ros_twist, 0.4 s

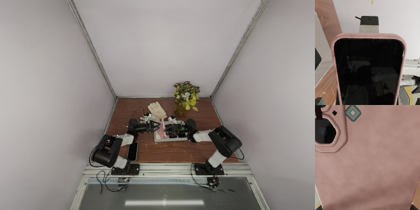R 215 10 185, -15 99 -1, 23 2 -97, 74. L 253 63 200, 13 -99 -1, -24 -4 97, 94. Camera -132 59 893, 65 1 -76, 0 -100 -1

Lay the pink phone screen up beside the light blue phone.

right_twist: {linear: {x: 0.000, y: 0.000, z: -0.001}, angular: {x: 0.00, y: 0.01, z: 0.00}}
right_gripper: {position: 0.056}
left_twist: {linear: {x: -0.002, y: -0.030, z: 0.000}, angular: {x: 0.00, y: 0.00, z: 0.00}}
left_gripper: {position: 0.094}
